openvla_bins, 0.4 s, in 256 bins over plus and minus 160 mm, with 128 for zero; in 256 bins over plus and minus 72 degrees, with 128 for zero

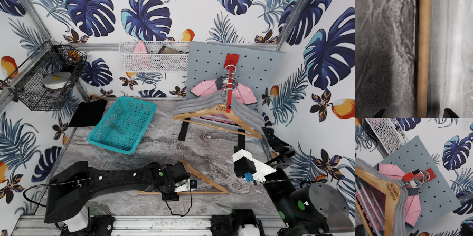R 201 64 430, -25 -77 59, 55 -61 -57, 93. L -12 331 719, 25 56 79, 4 81 -59, 53. Camera 798, 0 -63 -78

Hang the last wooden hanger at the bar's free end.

128 128 128 128 128 128 255 128 128 128 128 128 128 146
